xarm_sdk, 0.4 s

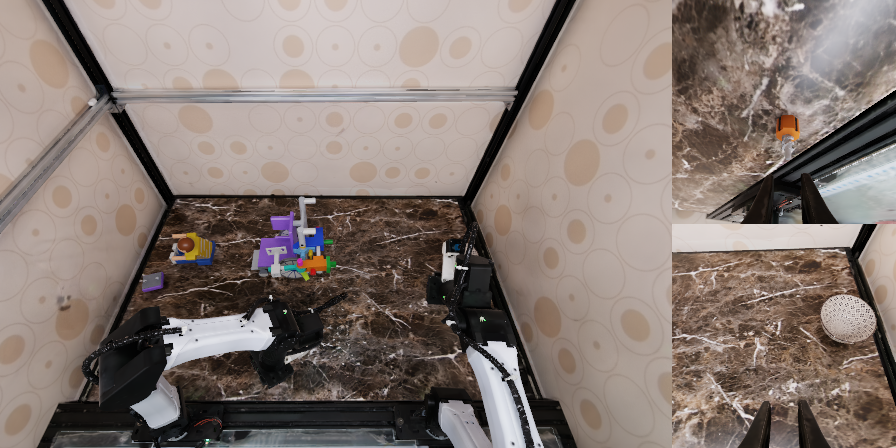R 278 -320 210, 76 -3 -65, -4 -100 0, 21. L 91 103 62, -16 24 -96, -81 -58 -1, 20. Camera -109 -58 888, 64 -1 -77, 0 -100 1
right.set_servo_cartesian([278.1, -320.4, 209.7, 179.9, -49.2, -2.4])
right.set_gripper_position(188)
left.set_servo_cartesian([90.7, 102.5, 61.8, -179.5, 16.7, -54.4])
left.set_gripper_position(176)

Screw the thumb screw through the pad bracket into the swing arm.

right.set_servo_cartesian([277.9, -320.3, 209.6, 179.9, -49.2, -2.4])
right.set_gripper_position(180)
left.set_servo_cartesian([93.7, 98.5, 43.4, -179.9, 14.2, -54.1])
left.set_gripper_position(172)
